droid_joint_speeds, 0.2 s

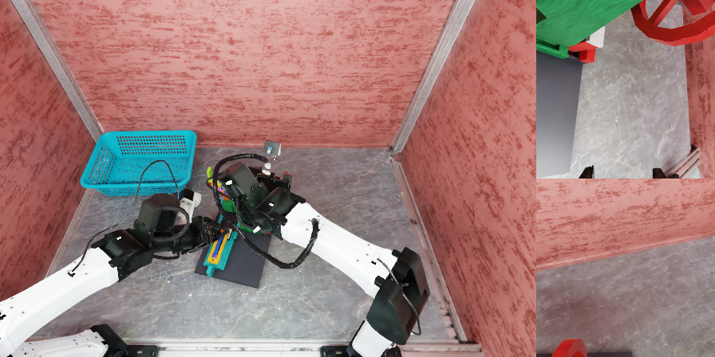R joints 50 94 87 -37 55 40, 369 -81 298, 90 -22 -39, -25 -97 -2, 58. L joints -36 67 49 -17 19 -54, 254 49 203, 43 -71 -56, -7 -64 76, 32. Camera -123 -66 882, 63 -1 -78, 0 -100 1

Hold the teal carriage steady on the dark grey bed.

[0.07, -0.02, 0.15, -0.21, 0.04, 0.07, 0.40, -0.42, -0.23, -0.32, -0.06, -0.76, 0.24, 0.67]
